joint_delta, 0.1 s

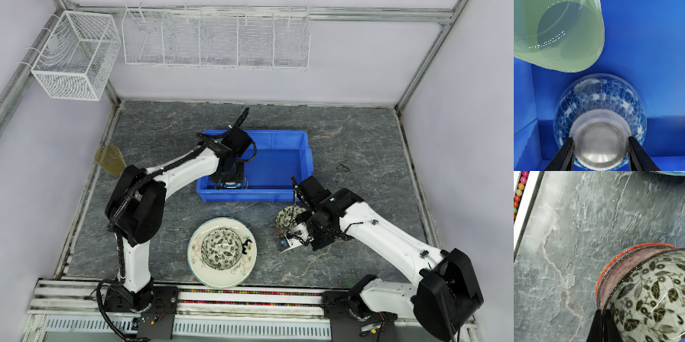R joints 37 74 50 -60 -7 -80, 164 -151 99, 1 17 -98, 89 45 9, 4. L joints -35 115 86 -46 -10 -34, 373 81 70, 29 -1 -96, 0 -100 1, 46. Camera -104 -15 930, 50 1 -86, 3 -100 1

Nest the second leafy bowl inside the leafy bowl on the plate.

R501499509488500496496 L500500500500500500461
